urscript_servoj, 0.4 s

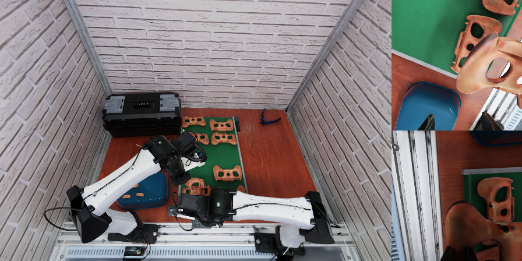R joints 85 97 85 -64 10 -11, 64 54 161, 18 22 -96, 98 4 20, 13. L joints -43 78 81 -80 3 16, 179 117 214, 10 -19 -98, -88 -48 0, 42. Camera -110 72 900, 60 1 -80, 6 -100 4
servoj([1.4832, 1.6939, 1.4879, -1.1246, 0.1793, -0.1839]) # right
rq_move(221) # right
servoj([-0.7589, 1.3546, 1.4096, -1.4043, 0.0603, 0.2879]) # left
rq_move(141) # left

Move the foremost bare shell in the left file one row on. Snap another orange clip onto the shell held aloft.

servoj([1.3862, 1.7294, 1.5050, -1.0658, 0.2038, -0.0918]) # right
rq_move(255) # right
servoj([-0.3786, 1.1450, 1.1098, -1.4632, 0.1099, 0.2337]) # left
rq_move(142) # left
